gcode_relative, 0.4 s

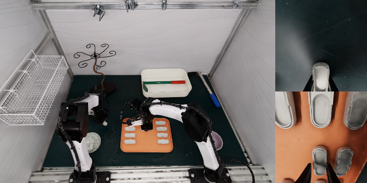R 269 5 30, 0 -2 -100, 100 -2 0, 27. L 326 284 16, -1 0 -100, 85 -52 -1, 23. Camera -142 77 865, 65 -3 -76, -3 -100 1

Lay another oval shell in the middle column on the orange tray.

T1 G91 G1 X0.9 Y-2.2 Z20.4 A0.3 B0.4 C-2.2 S26.7
T2 G91 G1 X-0.4 Y-2.2 Z32.3 A-0.1 B0.3 C-2.8 S18.0
